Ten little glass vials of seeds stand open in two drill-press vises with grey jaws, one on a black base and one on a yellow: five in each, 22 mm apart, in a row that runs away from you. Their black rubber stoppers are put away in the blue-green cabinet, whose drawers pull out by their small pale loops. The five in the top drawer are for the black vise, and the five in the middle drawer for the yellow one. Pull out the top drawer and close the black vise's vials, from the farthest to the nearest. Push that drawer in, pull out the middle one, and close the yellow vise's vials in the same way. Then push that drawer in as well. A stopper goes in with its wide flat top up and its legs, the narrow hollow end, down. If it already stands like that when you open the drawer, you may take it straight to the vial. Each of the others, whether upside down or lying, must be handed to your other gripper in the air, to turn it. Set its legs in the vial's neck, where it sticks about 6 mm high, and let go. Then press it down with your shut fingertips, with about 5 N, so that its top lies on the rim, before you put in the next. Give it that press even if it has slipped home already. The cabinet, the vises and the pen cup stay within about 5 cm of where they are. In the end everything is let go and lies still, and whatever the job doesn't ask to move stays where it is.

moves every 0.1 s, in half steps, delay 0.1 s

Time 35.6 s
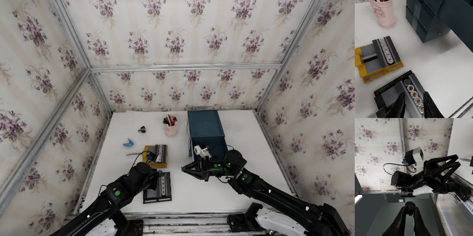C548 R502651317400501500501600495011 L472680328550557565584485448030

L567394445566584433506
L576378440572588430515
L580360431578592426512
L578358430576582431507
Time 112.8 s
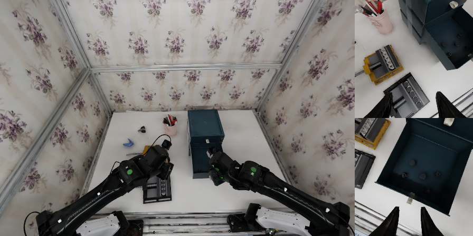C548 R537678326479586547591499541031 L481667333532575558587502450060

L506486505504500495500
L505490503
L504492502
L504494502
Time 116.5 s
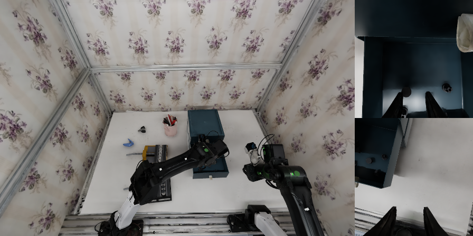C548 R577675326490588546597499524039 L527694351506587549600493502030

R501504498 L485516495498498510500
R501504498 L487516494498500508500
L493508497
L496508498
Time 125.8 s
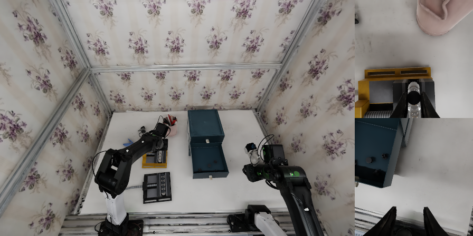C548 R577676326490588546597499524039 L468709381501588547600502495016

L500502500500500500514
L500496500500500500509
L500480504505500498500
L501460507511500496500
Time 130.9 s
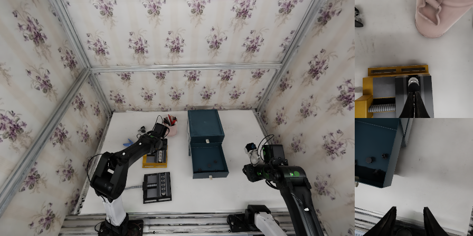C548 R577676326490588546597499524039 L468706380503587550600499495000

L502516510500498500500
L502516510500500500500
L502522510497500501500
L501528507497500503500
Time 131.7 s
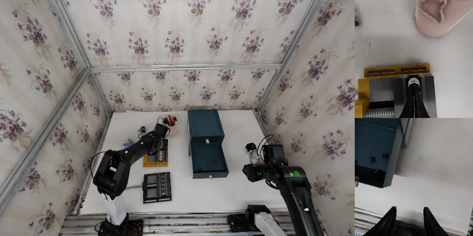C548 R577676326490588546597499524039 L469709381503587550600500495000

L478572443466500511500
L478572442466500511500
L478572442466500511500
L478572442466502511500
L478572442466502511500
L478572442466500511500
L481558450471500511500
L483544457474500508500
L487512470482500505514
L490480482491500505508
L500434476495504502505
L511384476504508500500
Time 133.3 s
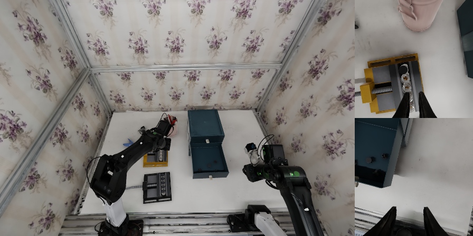C548 R577676326490588546597499524040 L480695373509589544597502475014

L641428424497586505509
L639434428497588505506
L643446429497590507500
L643458425494592508500
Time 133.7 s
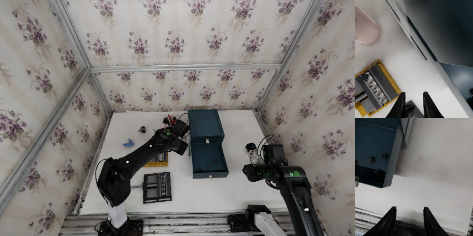C548 R577676326490588546597499524040 L504687362524590535577504436023

L642464420494592508506
L639466419494590508506
L626490424495582506500
L610514428495576506500
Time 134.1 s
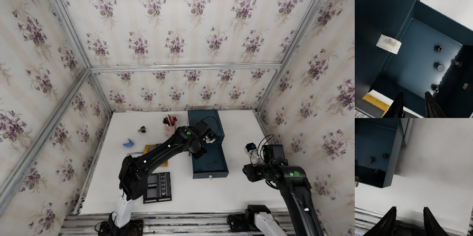C548 R577676326490588546597499524040 L530684352533592520541505409029

L562546447495552506500
L527562471497530503500
L506546487499514497500
L509520504504506491500
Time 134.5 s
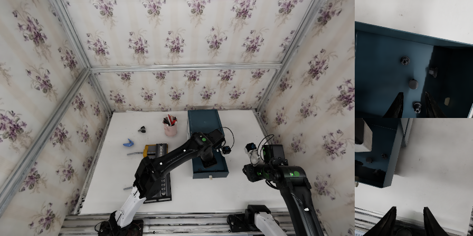C548 R577676326490588546597499524040 L536699343527596506521500402029

L520478514508504482500
L524460515511504481500
L518454513508504484500
L516454509507504485500
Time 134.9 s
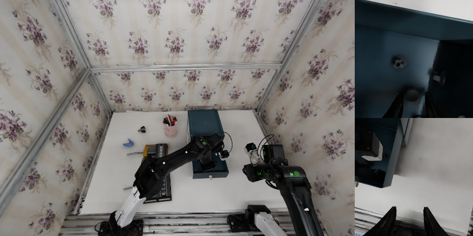C548 R577676326490588546597499524040 L537702344528596507520501402029

L514454509507502485500
L512454508507502485500
L511456509506502487500
L507460508505500489500
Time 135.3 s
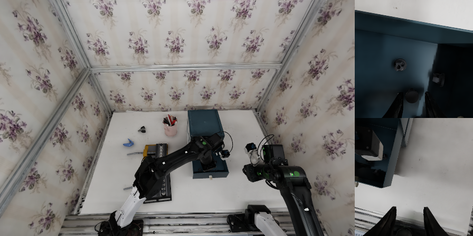C548 R577676326490588546597499524040 L538701344531595507519501402029

L504468506503500493500
L504480506
L503490503
hold
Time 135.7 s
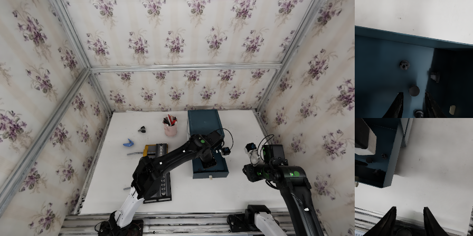C548 R577676326490588546597499524040 L539696345535593509519503402029

L498504499
L498504499
L498504499
L498504499
L498504499
L496504498
L498504499
L498504499
L498504499
L498504499
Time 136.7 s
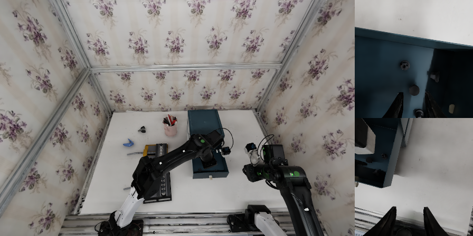C548 R577676326490588546597499524040 L539696345534593509519502402029

L500504500
L500504500
L500504500
L496512498498500504500
L494520499497500505500
L494528499497500507500
L494536499497500507500
L496540500496500509500
L496544500496500509500
L496544500494500508500
L496544500496500509500
L496540500496500509500
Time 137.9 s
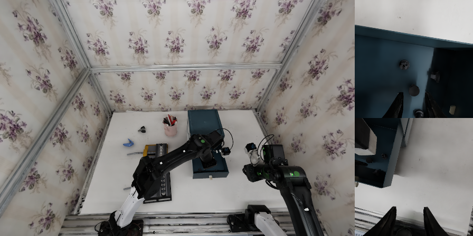C548 R577676326490588546597499524040 L538697345533594508519502402029

L496538498496500509500
L496536500497500507500
L496534500497500507500
L496528500497500505500
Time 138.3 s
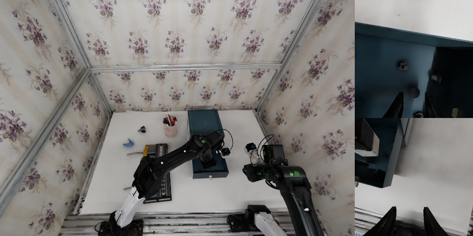C548 R577676326490588546597499524040 L538699345532594507519501402029

L496520500
L498512499
L497506501
L499504502
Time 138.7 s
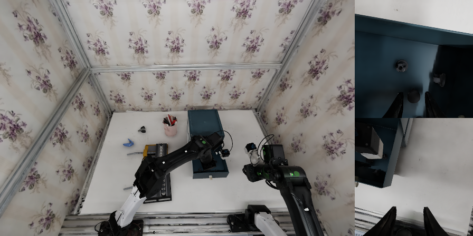C548 R577676326490588546597499524040 L538702344530595506519501402029

hold
hold
hold
hold
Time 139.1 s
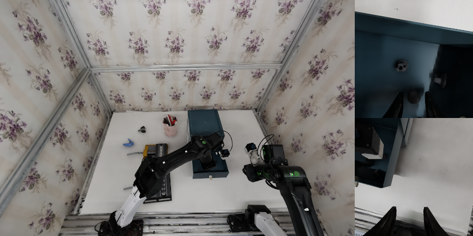C548 R577676326490588546597499524040 L538702345530595507519501402029

hold
L500500500500500500485
L500500500500500500485
L500500500500500500492
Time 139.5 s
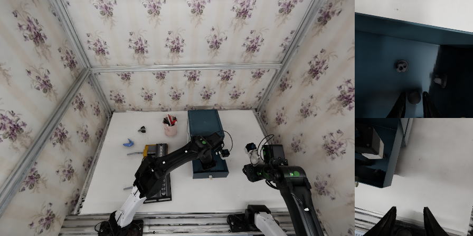C548 R577676326490588546597499524040 L538702345530595507519501402017

hold
hold
hold
L500500500500500500484
L500500500500500500484
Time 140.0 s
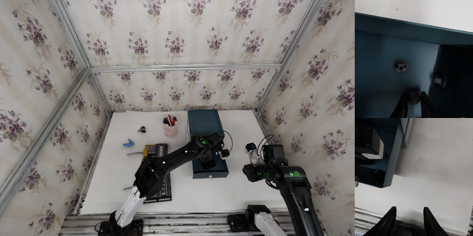C548 R577676326490588546597499524040 L538702345530595507519501402015

L498500499499500502486
L500500500500500500486
L500500500500500500486
L500484500
L498470499
R492500507499490497500 L498438499
R483500512496482494500 L500410500
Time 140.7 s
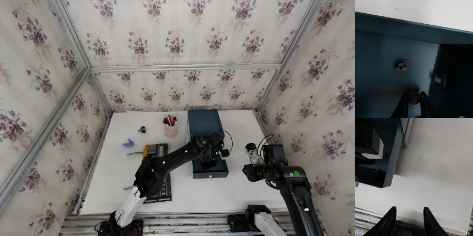C548 R577676326490588546597499524040 L538700345530595507519501402015

R469500525492462488500 L476390509502488496490
R458498538492446483500 L445390514502476496490
R444492554493424477492 L394426528497454503490
R437492561493408472492 L367436544496434505490
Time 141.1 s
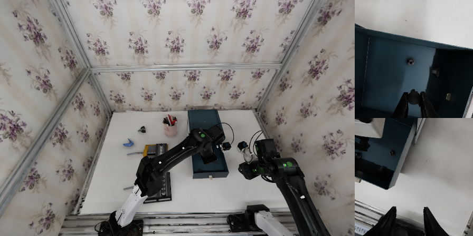C548 R571678330486592535588496546036 L534689348530595509527501404015

R429490564493398468495 L354448554498422499490
R429492562493392468500 L360460561503418495490
R430498556491390467492 L367478560506416492490
R432504552489388466492 L378484565511416490490
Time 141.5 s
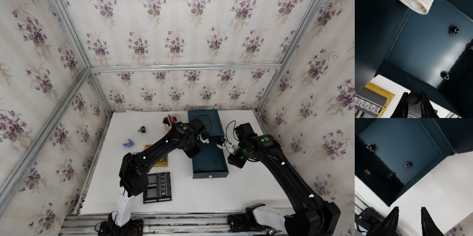C548 R558678343486597521552489585028 L509688356521597514560499420015

R438536544486396467495 L377490575516412490490
R447562535486406469500 L361498592514404493490
R474580514488436479500 L351510599514400498490
R488582508494462489500 L350518592512402499490
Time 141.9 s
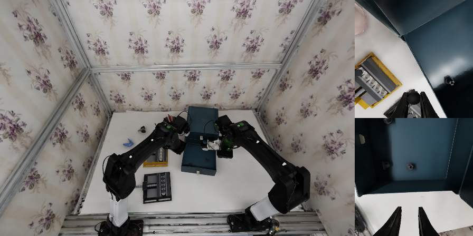C548 R548687351493599509507491599024 L488691366514596524587499451015

R499564502500480496500 L377522571512418497490
R500552500499490497500 L402524560514432493490
R496528505502494501500 L443530542514454493490
R494516504 L474538528514472493490
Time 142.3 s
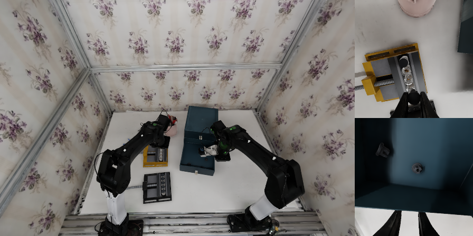C548 R550695350496600508500492600024 L469701374503596527599501486015

R491510500 L501530518513486495490
R492508498498496504500 L509520515513492495490
R492506498497496503500 L512500517512496497490
R492506498497496503500 L509494513510496498490
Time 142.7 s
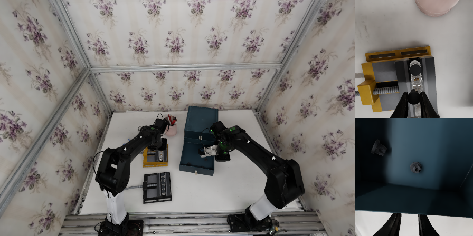C548 R550695351496600509499491600024 L468707375503595530600500491015

R492506498 L507490510507496499490
R492506498 L506492505505496498490
R493506497 L505492503
R493504497 L505492503
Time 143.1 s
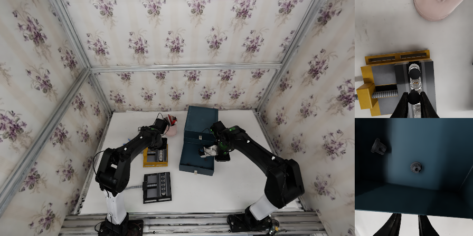C548 R549696351496600509498491600024 L468706376503595532600499491015

R495502497 L504492502
R495502497 L502494501
R495502497 L503494499
R497500497 L503494499
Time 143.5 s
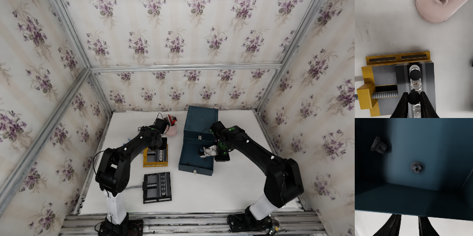C548 R549696351495600508498492600024 L468706377503594533600499493015

L503494499
L503494499
L500494500
L500494500
L500494500
L500494500
L500494500
L500494500
L500494500
L500496500
hold
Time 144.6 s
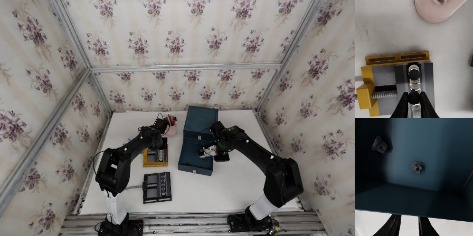C548 R549696351495600507498492600024 L468706377503594533600499493015

hold
hold
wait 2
R488492503502508505500 L502502501500502500508
R475488506501516512500 L504506502
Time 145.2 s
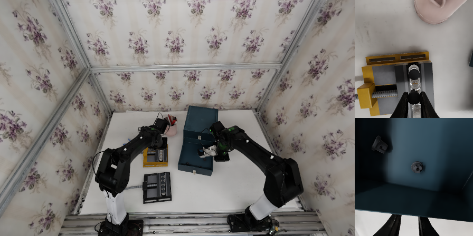C548 R548696351495600507498493600024 L468706377503594533600499493015

R449478510502534521500 L504510502
R427466515502548529500 L504514502497500501500
R419474522505552533500 L502518501
R421488528505552533500 L504522502
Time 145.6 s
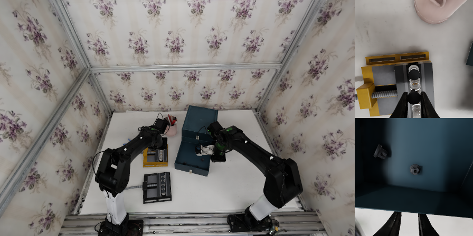C548 R540694349487599508515495599024 L468706377503594533600499493016

R447506529504538524500 L504526502497502503500
R470518528506526516500 L502530501494502504500
R486520526505516509500 L502534501494500504500
R492516523505510504500 L501538503492500503500
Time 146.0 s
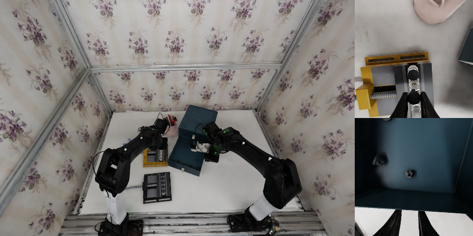C548 R535695350479597510530497595024 L468706377503594534600499493016

R494510522505506503500 L501538503492500503500
R495508520506504501500 L501536503494500504500
R497508521506504501500 L501530503494500504500
R497508521506504501500 L500528500494500504500
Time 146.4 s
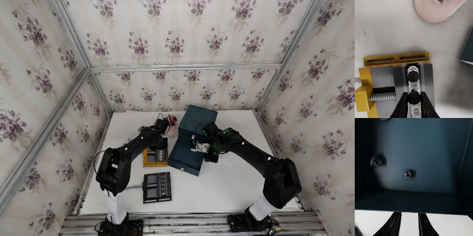C548 R534695351478597510531497595024 L469707377503594533600499493016

R498508519506502501500 L500528500494500504500
R500506513 L500528500494500504500
R502502510 L501528498494500504500
R504500506 L497520497492500503500
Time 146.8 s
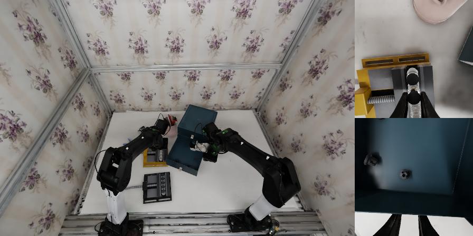C548 R533696352477597512532495595024 L469710378502594533600500493016

R505500504 L498508495
R505500503 L498508495
R505500503 L498508495
R505500503 L498508495
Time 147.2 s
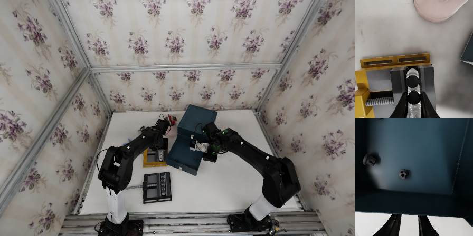C548 R533696353477597513532495595024 L469710378502595532600501493016

R504500500 L498508495
L498508495
L498508495
L498506495
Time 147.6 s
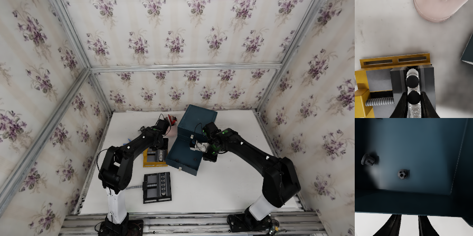C548 R533696353478597513532494595024 L469710378502595532600501493016

L498506495
R502500496 L498506495
L498508495
L501506494
L501506494
L498506495
L498506495
L498506495
L498506495
R503492497 L499504497500500500515
R504484495 L500500500500500500515
R507466494 L500494500500500500509
R508450493 L502478505506500496500
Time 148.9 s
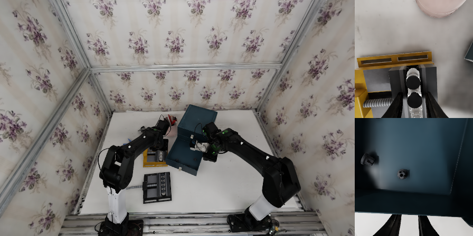C548 R533696353478597513531494595024 L469712377501596529600501493030

R507426494497502497500 L505448509514500493500
R510412492495504491500 L506420511522500490500
R498412495489508482500 L507414514523500489500
R490430493479512473500 L508410517526500488500
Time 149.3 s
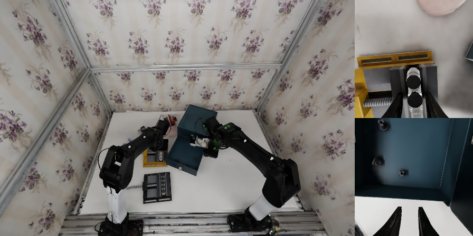C548 R533682355479596516532491594024 L469710377501595530600501493030

R469470495470514464500 L508424517522500490470
R462498491466516458500 L509440515519500491470
R470528488470518460500 L507462514514500493489
R483548485475518464500 L505476513511500496500
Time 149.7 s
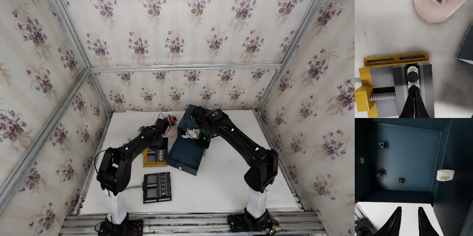C548 R522679360492599508534496594024 L469707377503594533600500493000

R507560479481514474500 L506486511508500497500
R514562484488512483500 L504496511505500498500
R514554489493508490500 L504504511503500499500
R507548494498506495500 L504508511
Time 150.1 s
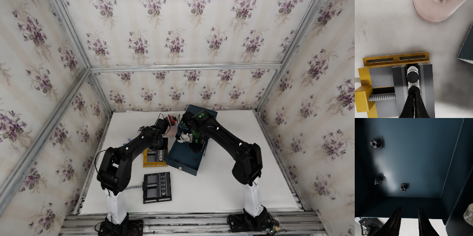C548 R522690358503600498538501592024 L469707377502595532600500493000

R502528501 L502514510502500501500
R501518503 L503518508500500500500
L496544485487500505500
R503496499 L486570463476500509500
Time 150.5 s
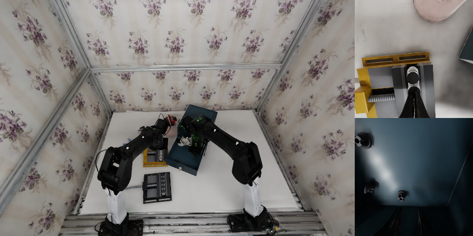C548 R522696358503600499539500592024 L469709377502595531600501493000

R504492495 L487564461477500507500
R508492493 L486562463479500508500
R508492493 L486560463479500508500
R505490494 L485560465479500508500
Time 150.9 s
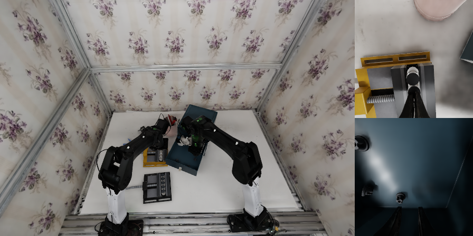C548 R522696358503600499540500592024 L469709377502595531600501493000

R505490494 L487560466479500508500
R503490493 L487560466481500509500
R503490495 L487560466481500509500
R502494496 L487560466481500507500
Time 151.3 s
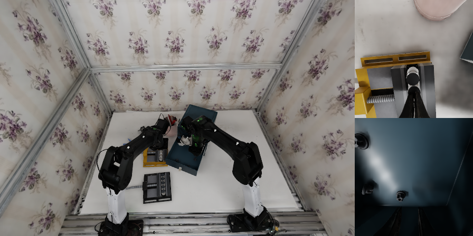C548 R522695358503600499541499591024 L469709377502595531600501493000

L487560466480500506500
L486560463479500508500
L485560465479500508500
L485560465481500509500
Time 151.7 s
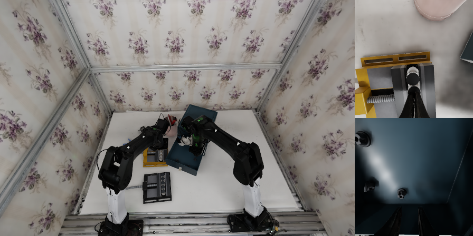C548 R523695358503600499540499591024 L469709377501595531600501493000

L487560466481500507500
L487560466481500507500
L485560465479500508500
L485560465479500508500
L485560465479500508500
L485560465481500507500
L487560466481500507500
L485560465481500509500
L485560465479500508500
L485560465479500508500
L485560465481500509500
L487560466481500507500
R505502498 L489546471484500506500
R513504495 L489532475487500505500
R524504491500496500500 L493500486494500504514
R534504487500492500500 L497466497500500500511
R544496490504486502500 L494422484507502499515
R552492493505482503500 L495376473514506493505
R556492497505478503500 L494348442533522486515
